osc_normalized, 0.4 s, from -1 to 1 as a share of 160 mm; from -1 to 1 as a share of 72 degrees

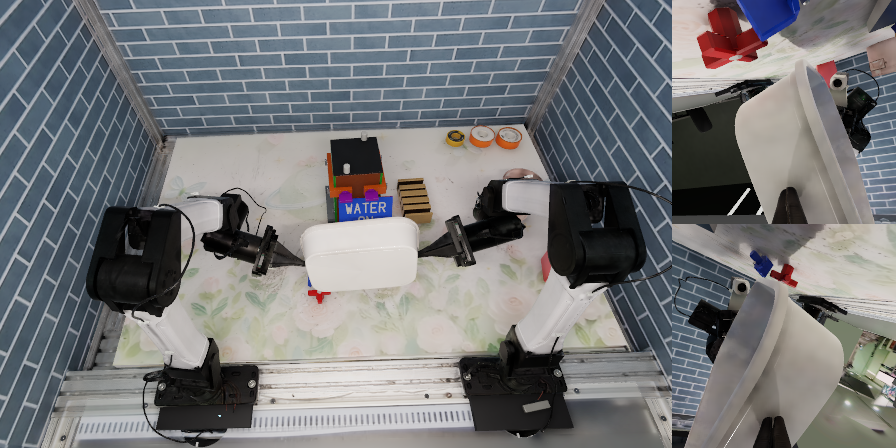R 218 -142 145, -16 96 -23, -89 -25 -39, 0. L 214 116 129, -20 -93 -30, 91 -29 29, 0. Camera -179 35 836, 57 0 -82, -3 -100 -2

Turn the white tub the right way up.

[0.001, -0.005, 0.002, -0.002, 0.006, 0.000, 1.00, 0.000, -0.012, -0.001, 0.002, 0.004, 0.001, 1.00]
